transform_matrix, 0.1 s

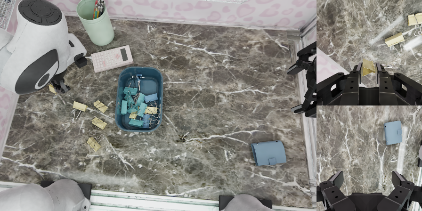R 335 -305 313, 1 1 -100, -100 -2 -1, 85. L 366 347 146, -9 36 -93, -70 -68 -20, 23. Camera 147 -3 754, 28 2 -96, 8 -100 0
right matrix: 0.017 -1.000 0.008 0.335 -1.000 -0.016 0.011 -0.305 -0.011 -0.009 -1.000 0.313; gripper: 0.085
left matrix: 0.706 -0.703 -0.089 0.366 -0.634 -0.683 0.362 0.347 -0.315 -0.199 -0.928 0.146; gripper: 0.023

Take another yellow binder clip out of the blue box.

left matrix: 0.650 -0.752 -0.112 0.382 -0.672 -0.637 0.377 0.370 -0.355 -0.170 -0.919 0.116; gripper: 0.000
